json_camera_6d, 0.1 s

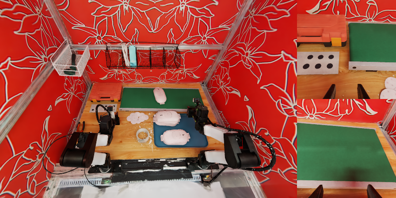R 333 64 913, 5 -44 90, 100 -4 -7, 59. L -250 109 894, 0 -52 85, 100 0 0, 32. Camera 856, 2 -63 -78
{"right": {"position": [0.333, 0.064, 0.913], "rotation": [-0.065, -0.899, -0.432, 0.997, -0.037, -0.072], "gripper": 0.059}, "left": {"position": [-0.250, 0.109, 0.894], "rotation": [0.003, -0.854, -0.520, 1.000, 0.003, 0.000], "gripper": 0.032}}

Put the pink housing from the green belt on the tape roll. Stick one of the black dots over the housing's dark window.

{"right": {"position": [0.297, 0.050, 0.909], "rotation": [-0.065, -0.928, -0.366, 0.998, -0.055, -0.038], "gripper": 0.058}, "left": {"position": [-0.255, 0.104, 0.902], "rotation": [0.002, -0.904, -0.427, 1.000, 0.001, 0.002], "gripper": 0.030}}
